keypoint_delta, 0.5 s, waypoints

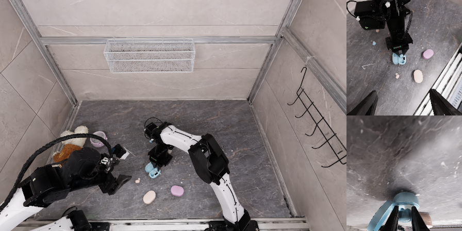R -74 854 384, -20 94 -27, 84 3 -54, 18. L -181 633 272, 53 71 46, 66 0 -76, 75. Camera 891, 0 77 64, 100 0 0

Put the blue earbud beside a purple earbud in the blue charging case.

R500498499487500508513500492 L504511509503497506491496507
